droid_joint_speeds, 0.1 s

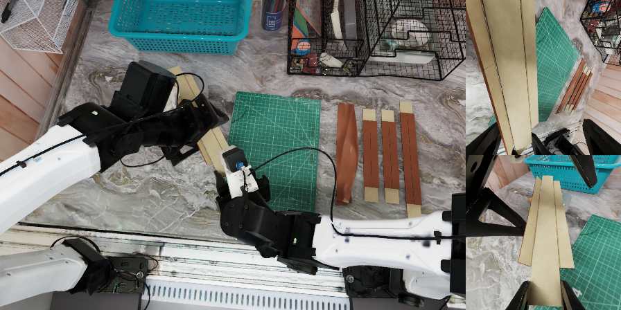R joints 76 92 35 24 40 28, 197 38 109, 78 46 -43, 47 -88 -10, 29. L joints -32 78 52 -28 19 -67, 268 72 147, 30 -57 -77, 37 -67 64, 86. Camera -1 -3 721, 36 4 -93, 2 -100 -4

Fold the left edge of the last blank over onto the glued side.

[0.11, 0.11, 0.19, -0.29, 0.34, -0.36, 1.00, -0.16, 0.32, 0.44, -0.51, -0.29, -0.01, 0.00]
